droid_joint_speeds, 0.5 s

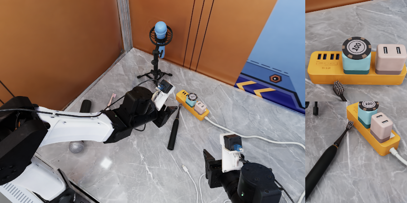R joints 40 80 40 14 0 0, 320 -38 171, 69 58 -44, 64 -77 0, 54. L joints -19 89 40 25 0 0, 418 162 146, 87 -29 -41, -32 -95 0, 49. Camera 42 7 709, 51 30 -80, 51 -86 0

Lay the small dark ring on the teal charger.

done
